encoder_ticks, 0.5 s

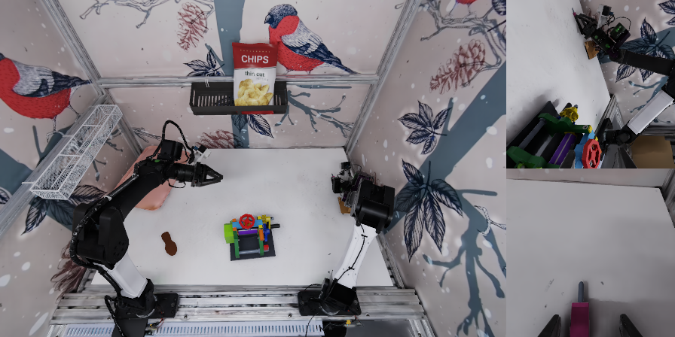R joints -25 131 68 31 -25 -16, 525 -469 18, 88 7 -48, 8 -100 1, 39. L joints -12 100 82 -36 64 -18, 363 70 244, 6 -93 -37, -33 -37 87, 31. Camera -127 -58 881, 64 0 -77, -1 -100 -1
1762,3535,2816,2405,1763,1871,39,1910,3187,2979,1640,2773,1843,31

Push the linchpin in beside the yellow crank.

1772,3548,2829,2392,1767,1867,38,1910,3187,2979,1640,2773,1843,30
